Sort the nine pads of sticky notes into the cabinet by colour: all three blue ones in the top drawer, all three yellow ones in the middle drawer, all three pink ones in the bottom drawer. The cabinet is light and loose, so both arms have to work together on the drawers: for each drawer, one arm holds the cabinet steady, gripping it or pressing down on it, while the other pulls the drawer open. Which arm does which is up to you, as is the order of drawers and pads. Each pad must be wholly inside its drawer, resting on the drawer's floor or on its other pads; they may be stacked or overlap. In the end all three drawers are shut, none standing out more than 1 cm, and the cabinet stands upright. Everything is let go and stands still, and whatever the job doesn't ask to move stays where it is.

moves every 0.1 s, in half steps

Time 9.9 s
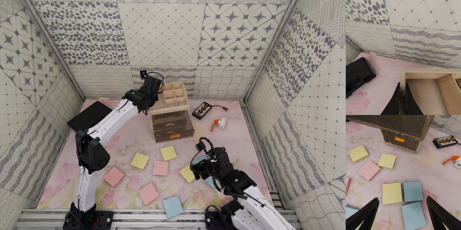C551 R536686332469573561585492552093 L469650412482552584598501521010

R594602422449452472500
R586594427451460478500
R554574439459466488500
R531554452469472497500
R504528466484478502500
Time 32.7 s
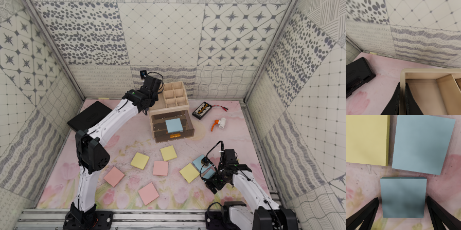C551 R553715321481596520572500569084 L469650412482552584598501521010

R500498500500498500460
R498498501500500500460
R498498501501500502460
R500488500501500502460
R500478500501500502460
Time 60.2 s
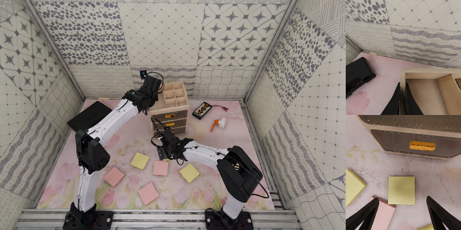C551 R498702357483586548595500533093 L469650412482552584598501521010

R497504486494498496500
R498504488494498496500
R498504490
R499504492
R500504496
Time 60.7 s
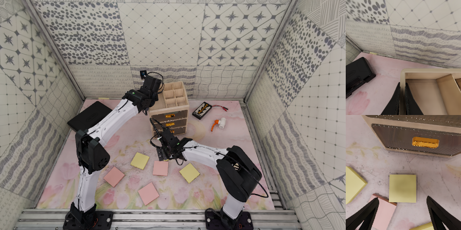C551 R498702355484587546594499533093 L469650412482552584598501521010

hold
hold
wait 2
R490516512503500503500
R482534522507500506500
R484552521506500504500
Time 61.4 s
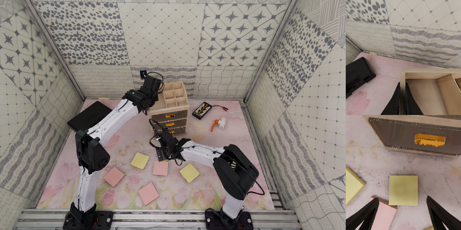C551 R497705356485588546594499533093 L469650412482552584598501521010

R494560513503500501500
R504552505
R507538502499500498500
R508522504
R508512504
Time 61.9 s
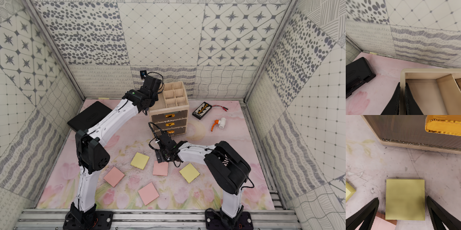C551 R496713357484588546594499533093 L469650412482552584598501521010

R509510501
R509510501
R511510500
R511510500
R510510498
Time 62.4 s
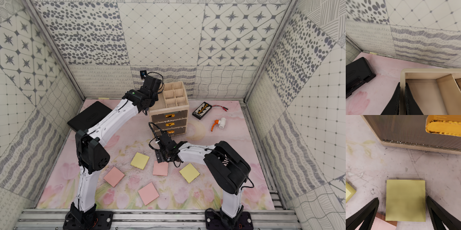C551 R495713357484587546594500533093 L469650412482552584598501521010

R507508497
R504504499
hold
hold
hold
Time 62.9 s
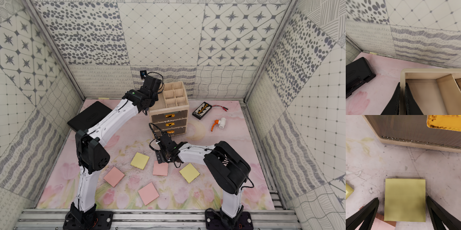C551 R496714357484587546594499534093 L469650412482552584598501521010

R502500499500502500460
R503500501500502500460
R502500499500502500460
R502500499500502500460
R502500499500502500460
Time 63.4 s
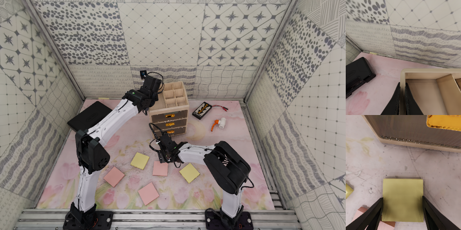C551 R496714357484587546594499534073 L469650412482552584598501521010

R500498500500500500460
R504472499500502500490
R506446498500504500490
R516436462500514500490
R523428430501522502490
R526440394505526502490
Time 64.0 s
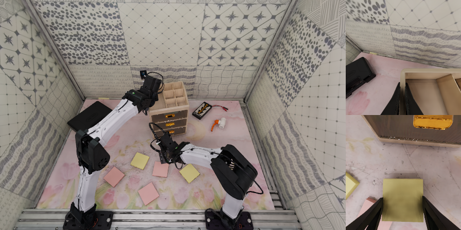C551 R498708351487588546596500529073 L469650412482552584598501521010

R530466363502524499490
R532486353502524499490
R531488362504524500490
R512488378507516506490
R496488393509508512490
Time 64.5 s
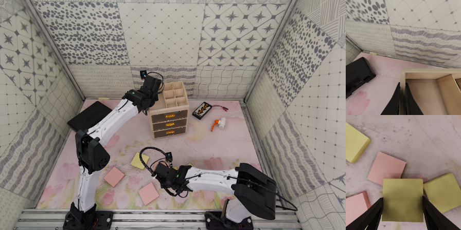C551 R500707321488589545597500525073 L469650412482552584598501521010

R501510434509508507490
R510528469507508502490
R515530499507510497490
R512528508507508497490
R506512511508506499490
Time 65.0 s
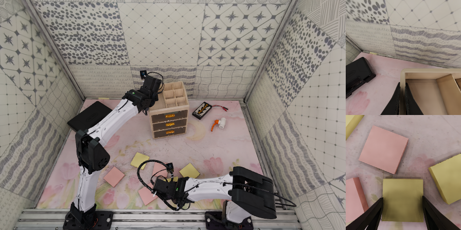C551 R502713313490589545597499523073 L469650412482552584598501521010

R502500510507504502490
R501498508506504500490
R503498507
R503496507
R503496507
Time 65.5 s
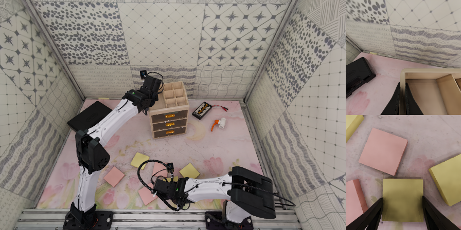C551 R502714314490588547598500522073 L469650412482552584598501521010

R502496506
R501496504
R503496503
R501496502
hold
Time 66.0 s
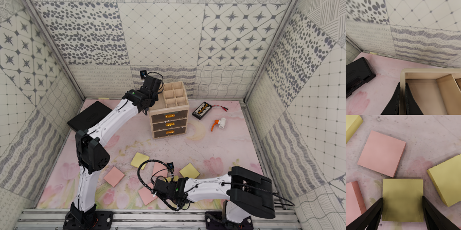C551 R502714315491587548598499521073 L469650412482552584598501521010

hold
hold
hold
hold
hold
R496496500501498502521
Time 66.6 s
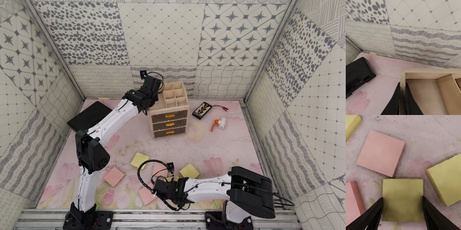C551 R502714315491587548598498521073 L469650412482552584598501521010

R496496500501498502521
R499478496500498500519
R500460494
R486428520513494506500
R476408550525488510500
